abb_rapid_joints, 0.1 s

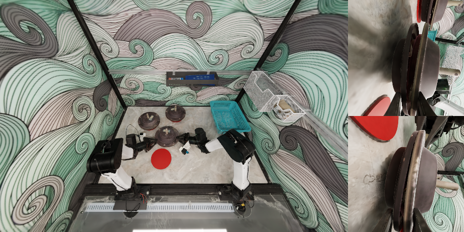R joints 31 119 45 50 -39 -101, 338 25 61, 28 91 -32, 18 27 94, 25. L joints 8 100 22 38 59 -61, 316 198 61, 50 -80 -32, 28 -20 94, 23. Camera -55 60 795, 65 0 -76, 0 -100 0
T_ROB_R: MoveAbsJ [30.8,118.8,44.9,49.7,-38.8,-100.6], vmax, fine, tool0;
T_ROB_R: g_MoveTo 25.4;
T_ROB_L: MoveAbsJ [7.6,100.5,22.4,38.2,59.1,-61.4], vmax, fine, tool0;
T_ROB_L: g_MoveTo 23.4;

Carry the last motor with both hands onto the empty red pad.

T_ROB_R: MoveAbsJ [30.6,118.2,45.5,52.0,-38.8,-103.0], vmax, fine, tool0;
T_ROB_R: g_MoveTo 0.0;
T_ROB_L: MoveAbsJ [7.6,99.7,23.0,42.2,60.6,-60.1], vmax, fine, tool0;
T_ROB_L: g_MoveTo 0.0;
